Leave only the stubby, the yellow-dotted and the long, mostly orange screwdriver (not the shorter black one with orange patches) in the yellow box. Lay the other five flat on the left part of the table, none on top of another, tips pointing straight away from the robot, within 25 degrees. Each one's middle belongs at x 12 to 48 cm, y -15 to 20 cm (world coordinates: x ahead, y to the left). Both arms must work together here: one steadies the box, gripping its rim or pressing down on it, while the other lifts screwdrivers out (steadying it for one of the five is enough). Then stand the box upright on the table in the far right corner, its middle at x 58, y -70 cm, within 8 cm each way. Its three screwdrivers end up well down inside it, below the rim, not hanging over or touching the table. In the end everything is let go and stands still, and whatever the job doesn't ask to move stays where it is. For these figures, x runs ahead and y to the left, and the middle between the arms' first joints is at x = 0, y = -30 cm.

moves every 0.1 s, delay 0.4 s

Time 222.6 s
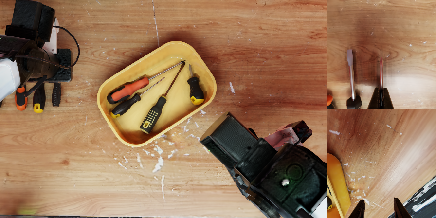C580 R536663256500599515552513416040 L439687306498598519600502500004

L502504499
L502504499
L501502499
hold
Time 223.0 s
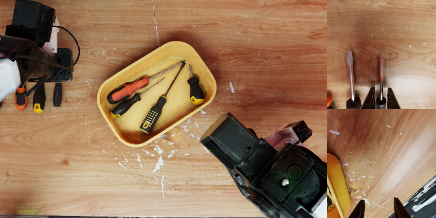C580 R536663256500599515552513416040 L439687307499598520600501500017

hold
hold
L502484499
L503469498500501500500
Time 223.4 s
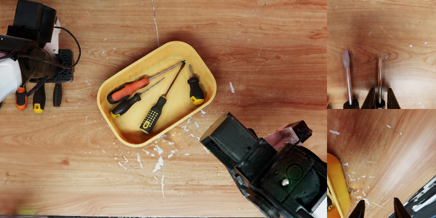C580 R536663256500599515552513416040 L440688306499598519600501500017

L511462494500508500500
L519456494502515500500
L526457489502521499500
L530461486501524500500
L530465484500525500500
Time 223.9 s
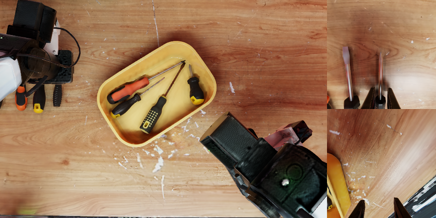C580 R536663256500599515552513416040 L440687305499599516600501500017

L529466484501525500500
L530468483501525500500
L531469483501525499500
L533472483502526499500
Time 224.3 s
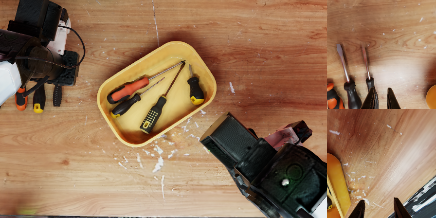C580 R536663256500599515552513416040 L446678302502599516598501483017

L534476482502526499500
L534480481502525499500
L534482482502525499500
L534485483502525498500
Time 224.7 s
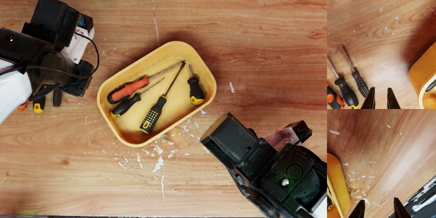C580 R536663256500599515552513416040 L455673297505599513591501460017

L534487483502525498500
L531495485502520498500
L528504487502515498500
L522515491502509498500
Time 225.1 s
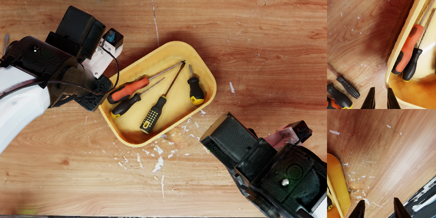C580 R536663256500599515552513416040 L465672291508599510579500438017

L516525493502505498500
L512527497501503499500
L511524501
L511519505502501498500
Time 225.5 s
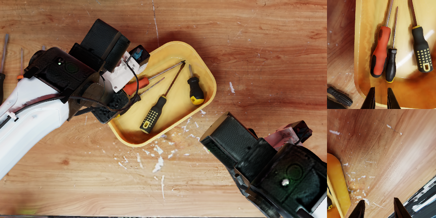C580 R536663256500599515552513416040 L474673286510599509566500425017

L510517505503501498500
L508510503
L506509502
L508509495
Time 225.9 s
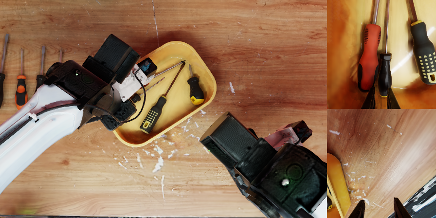C580 R536663256500599515552513416040 L476681284510599507563499423017

L511509489
L514508484
L513506482
L509500482
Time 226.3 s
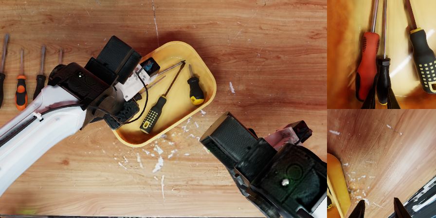C580 R536663256500599515552513416040 L478683285513599509563499422017

L504494482497499501500
L502487490497499500500
L503480497
L508480505499500498500
